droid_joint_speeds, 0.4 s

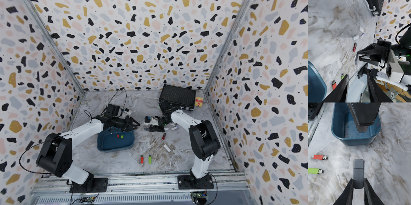R joints 24 105 71 -42 -42 -64, 299 -51 102, -9 69 -72, 100 8 -4, 18. L joints -23 93 58 -19 48 -47, 298 39 150, 8 -85 -52, 7 -52 85, 38. Camera -102 -52 880, 63 -3 -78, -3 -100 1

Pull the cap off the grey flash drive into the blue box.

[0.00, -0.01, -0.01, 0.02, 0.01, 0.02, 1.00, 0.00, 0.00, 0.01, -0.01, -0.01, -0.01, 0.59]
